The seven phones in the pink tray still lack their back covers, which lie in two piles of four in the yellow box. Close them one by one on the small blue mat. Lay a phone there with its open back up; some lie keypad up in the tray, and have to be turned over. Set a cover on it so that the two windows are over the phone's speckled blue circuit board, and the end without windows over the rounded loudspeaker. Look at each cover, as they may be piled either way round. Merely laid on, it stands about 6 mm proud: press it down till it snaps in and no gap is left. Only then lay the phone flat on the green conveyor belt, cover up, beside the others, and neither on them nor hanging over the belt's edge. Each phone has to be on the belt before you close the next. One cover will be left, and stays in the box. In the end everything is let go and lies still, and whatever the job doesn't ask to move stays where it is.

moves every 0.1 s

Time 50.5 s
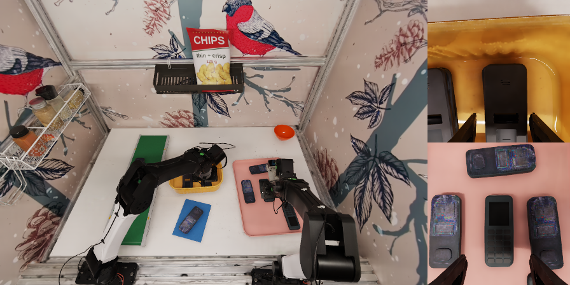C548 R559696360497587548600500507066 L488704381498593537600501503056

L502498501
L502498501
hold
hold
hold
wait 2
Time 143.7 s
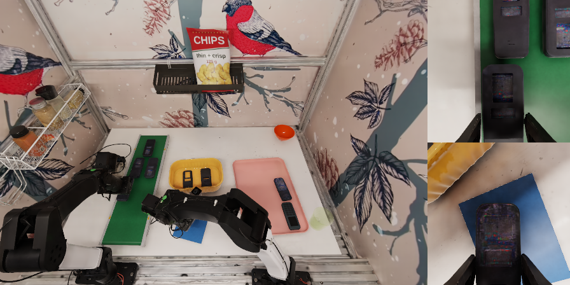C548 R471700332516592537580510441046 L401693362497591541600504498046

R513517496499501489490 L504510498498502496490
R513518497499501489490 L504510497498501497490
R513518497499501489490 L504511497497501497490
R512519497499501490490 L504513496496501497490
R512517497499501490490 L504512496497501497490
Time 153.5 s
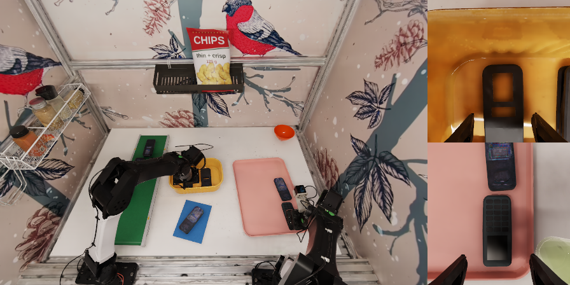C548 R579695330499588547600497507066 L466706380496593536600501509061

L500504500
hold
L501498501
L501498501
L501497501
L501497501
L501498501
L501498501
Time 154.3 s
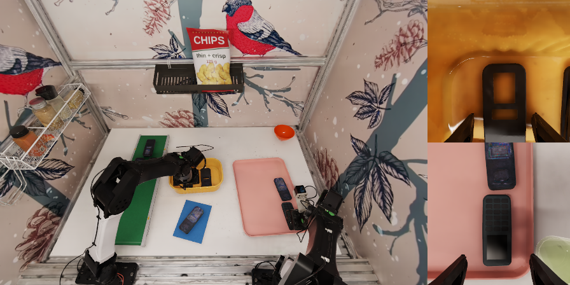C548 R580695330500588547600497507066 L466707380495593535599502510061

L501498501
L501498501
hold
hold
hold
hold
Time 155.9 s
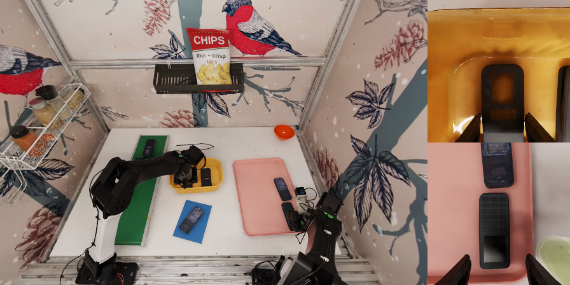C548 R580698330501588548600495506058 L466704380495593536599501510046

R497515499 L501445503503500497490
R497514498 L499447494502502498490
R497514498 L495452484499505500490
R496515497 L494451479498506501490
R495515497 L498459470499511500490
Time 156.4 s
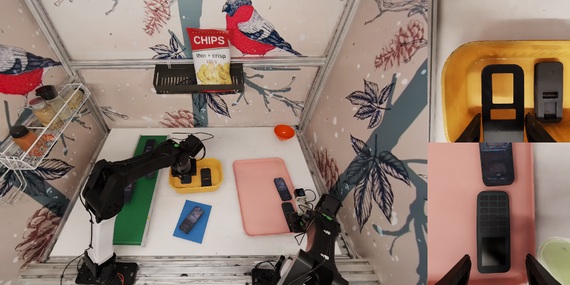C548 R581700330502587548600495506058 L467687378496593536600501507046

R495514498 L501470459500516499490
R496513498 L501482455500518500490
R496513498498499502500 L502492452499520500490
R495513498497499503500 L505495455499520498490
R495513497497499503500 L505496459499519497490
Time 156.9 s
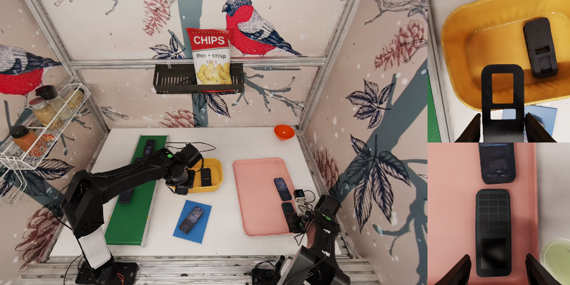C548 R581702330501588548600496506058 L467683361501594535599504486046

R495512497498499503500 L507493460500519496490
R496511498498499502500 L509493459501520495490
R495512498498499502500 L508494460501519495490
R495512497498499503500 L508500460500519495490
R495512497498499503500 L508505461500519495490
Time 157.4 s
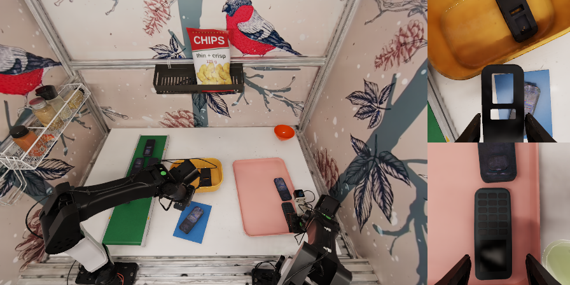C548 R581703330500588547600496506058 L468684345509594533593504463046

R495512497497499503500 L507509461500519496490
R495512497498499503500 L507514469500516495490
R495511497498499502500 L507515479500512495490
R495510497 L506515487500509494490
R494510497498499502500 L507512490501507494490
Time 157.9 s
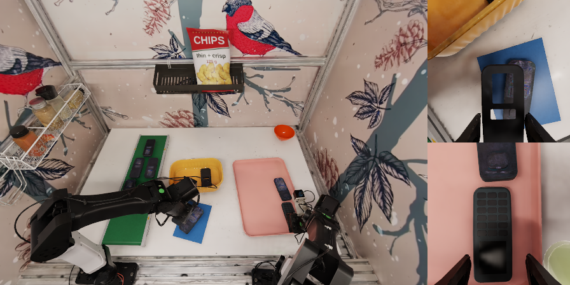C548 R581704330500589546600497506058 L468692334513594530586504449046

R494511496498499503500 L507509491501507494490
R494511496497499503500 L508504492501506494490
R495511496498499503500 L507502494501505494490
R495509497498499502500 L506502495500504494490
R497506498 L505503494500504494490
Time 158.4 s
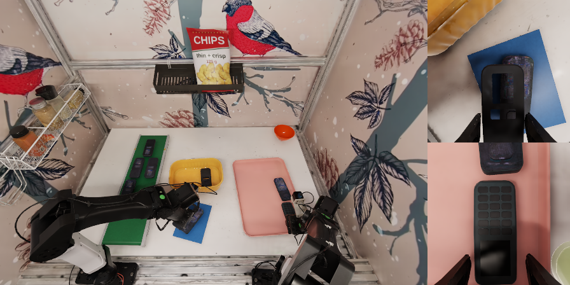C548 R580706329498590544600499506058 L468696332515594530584504445046

R497504500 L504504494500504495490
R498504499 L505504493500504495490
R497504498 L505501494500504495490
R497504498 L505499496500503495490
R497504499 L504498497499502495490
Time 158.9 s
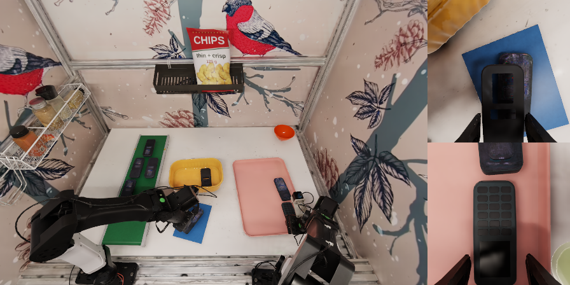C548 R580707329498590544600499506058 L469698331517594530583504444046

R498503499 L503497497499502495490
R498502500 L503497496499502496490
L502497496499502496490
L502497497500502497490
L502497498
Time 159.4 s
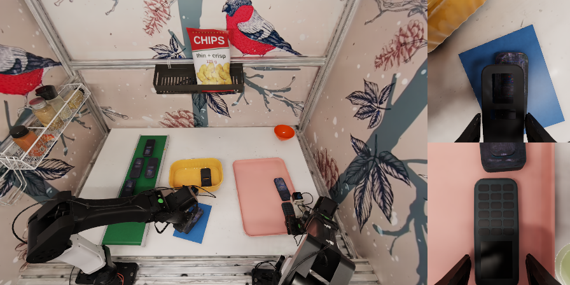C548 R580708329498590544600499507058 L469698330520593530582501442046

L502499499
hold
hold
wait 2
L503501501500500499490
L506502503501500498490
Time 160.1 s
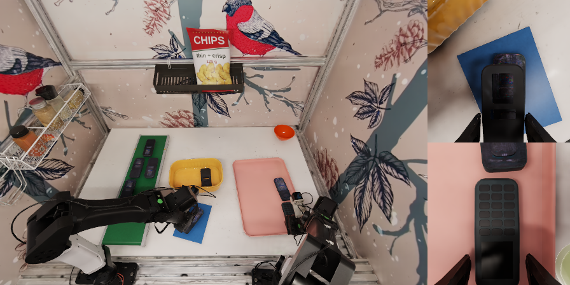C548 R580708329498590544600499507058 L470697330521593530581500442046

L509503503
L510505504501500498490
L510506503501500498490
L510507504
L510508504501500499490
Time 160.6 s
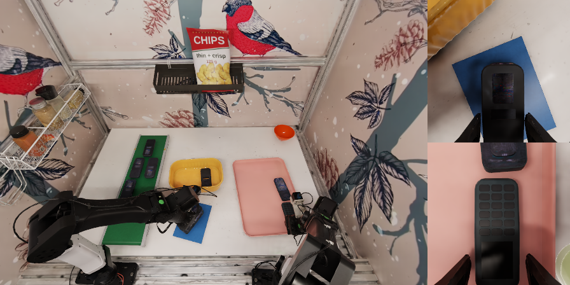C548 R580708329498590544600499507058 L473697331525592532581498441046

L508508504
L506506503
L504504503
L503504502
L502504502
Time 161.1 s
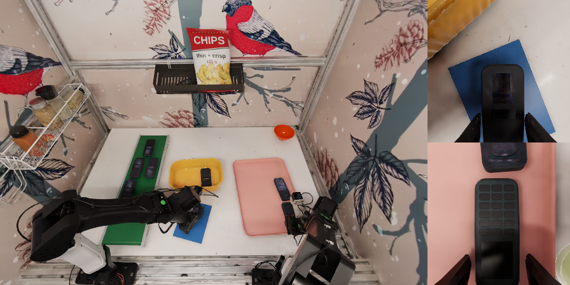C548 R580708329498590544600499507058 L475698332526591532581498441046

L502504502
L501503502
L502500502
L502498502
L502498502
L502498502
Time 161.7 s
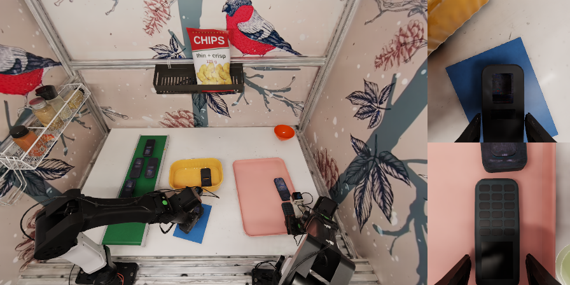C548 R580708329498590544600499507058 L475700332525592531581498441046

L502498502
L501499501
hold
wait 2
L498502500
L498505500499500501490
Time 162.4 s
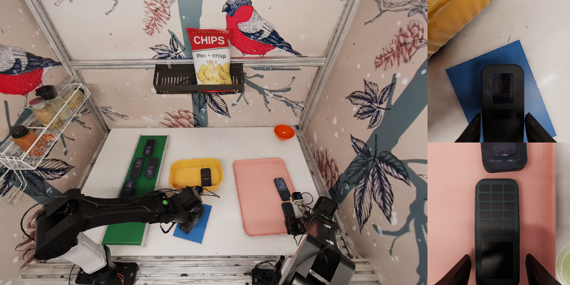C548 R580708329498590544600499507058 L475699332525591532581498441046

L497507499
L496509499498500503490
L496510498498500503490
L495511498498500503490
L495510498498500503490
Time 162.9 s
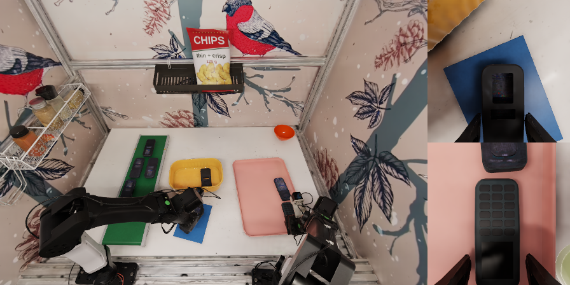C548 R580708329497590544600499507058 L475702332523592531581500441046

L496510498498500503490
L494512496497500503490
L493512496497500504490
L490516493496500505490
L487520492495500506490
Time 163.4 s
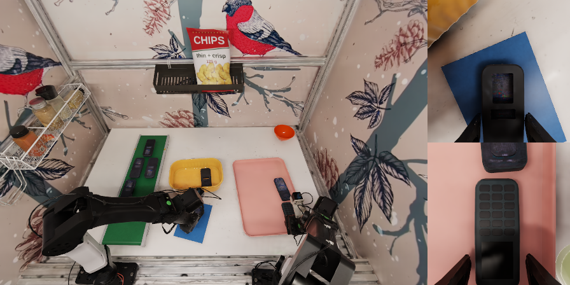C548 R580708329497590544600499507058 L475703332522593530581500441046

L484524489494500507490
L481529487493500509490
L481529487493500509490
L480527487493500509490
L485517490495500506490
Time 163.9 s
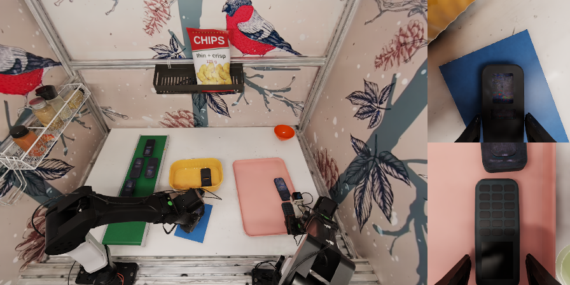C548 R580708329497590544600499507058 L475704332521593530581501442046

L489509493496501504490
L492505495497500502490
L495500497498501501490
L495501496
L495501496
L495501496
L495501496
L495501495
L495501495
L496501495
L496501495
L496501496
L496501496
L496501497
L497501498
L498502499
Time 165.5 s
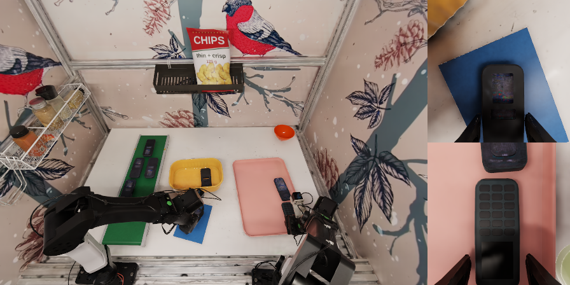C548 R580708329497590544600499507058 L474704331521593529580500441046

L498502500
L498502500
L499502500
hold
hold
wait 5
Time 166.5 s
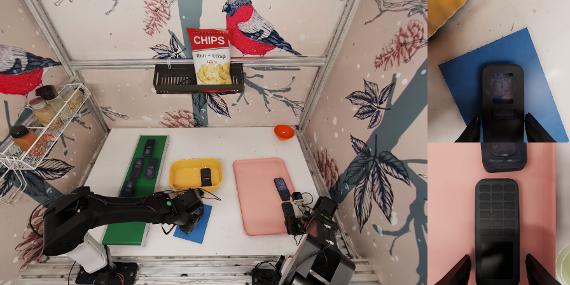C548 R580708329497590544600499507058 L474704331521593529580500441046

R500500500500500501479 L500497501501499499490
R500500500500500501479 L501492501502499498490
R501499500500500500489 L502486502503499496490
R501499500500500500492 L504479503503499494490
R502496501501500499492 L503473505504500493490
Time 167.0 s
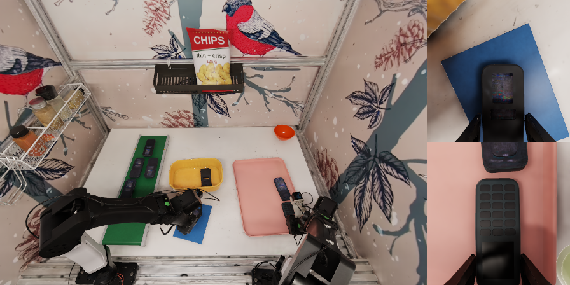C548 R580708329497590544600500507045 L473703330521594529580500441046

R503493503503500498492 L503468508505500492490
R504484504505500496490 L497466509504500493490
R504476505507500495490 L492466509503500495490
R503466504506499495490 L487467509503500497490
R501459502504499497490 L486467509502501499490
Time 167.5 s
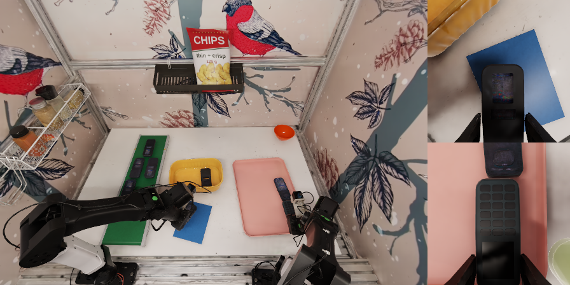C548 R580702329500588547600497507045 L466695332522593529581499442046

R501462501 L491469508503501498490
R500468499 L496471508503502497490
R498481498 L503476507504502496490
R499488498 L508479508504501495490
R501490501 L512481509504501495490
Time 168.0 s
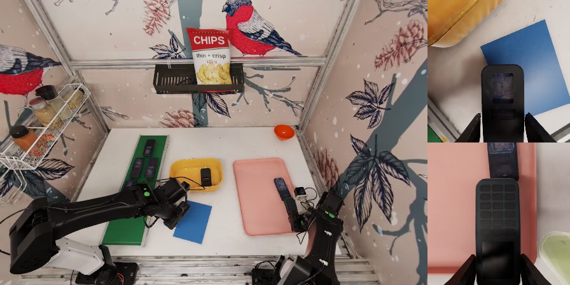C548 R579696328498589546600498507045 L461691331519594527581501441046

R503489504503499497490 L513481510505501494490
R505488506504499497490 L514481510505500493490
R505488506504499496490 L514483510505500493490
R505489506504499497490 L512484509505500494490
R503493504503500498490 L510488507504500495490
